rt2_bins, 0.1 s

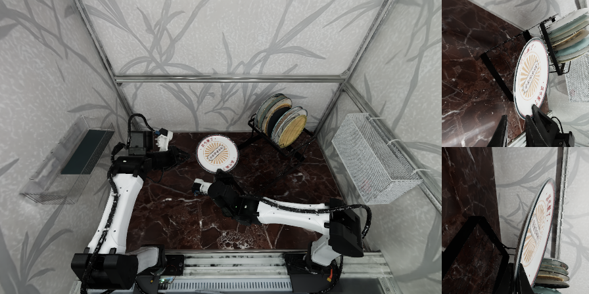R 287 60 254, 95 19 -27, 28 -5 96, 5. L 316 189 318, 52 -66 -55, -10 -68 72, 18. Camera -115 58 897, 64 0 -77, -1 -100 0

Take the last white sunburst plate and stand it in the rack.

0 129 110 144 135 125 114 255 125 141 126 144 110 133 207
